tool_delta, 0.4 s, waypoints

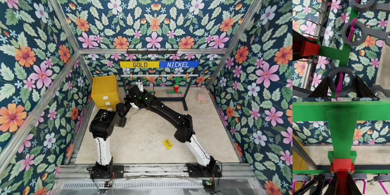R -43 635 589, -1 43 90, 100 1 1, 16. L -84 699 602, 47 -15 87, 21 98 6, 40. Camera 886, 0 77 63, 100 0 0

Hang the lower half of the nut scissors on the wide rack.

R498498502501499499487 L496502503500497500488
